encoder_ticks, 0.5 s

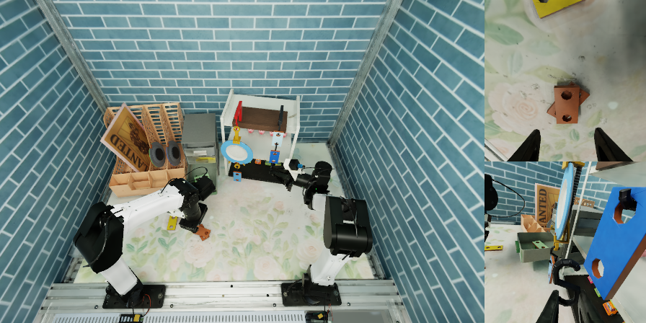R joints -8 99 44 51 -73 -17, 395 -195 204, 42 91 -2, 89 -40 22, 21. L joints -40 99 71 -63 0 -111, 231 108 75, -1 0 -100, 94 -33 -1, 54. Camera -128 -60 894, 64 -1 -77, -1 -100 1
1962,3173,2554,2626,1221,1860,21,1592,3171,2854,1337,2049,785,54

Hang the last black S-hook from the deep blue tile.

1958,3205,2595,2623,1227,1857,16,1592,3171,2854,1337,2049,785,54
